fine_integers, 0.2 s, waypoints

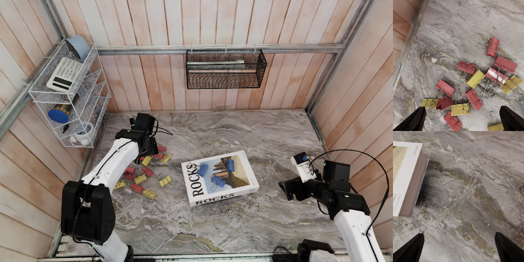R 248 -296 149, 65 23 -72, 33 -94 -1, 88. L 395 288 152, 45 30 -84, 31 -94 -17, 88. Camera -118 60 886, 64 -1 -77, -3 -100 -1
24767,-29571,14917,-27597,-4690,-11087,8836,39461,28784,15171,-27740,-3750,-7397,8802

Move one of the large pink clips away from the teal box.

24780,-29577,14939,-27599,-4693,-11109,8833,36347,28623,17292,-29051,-2093,-7302,8842
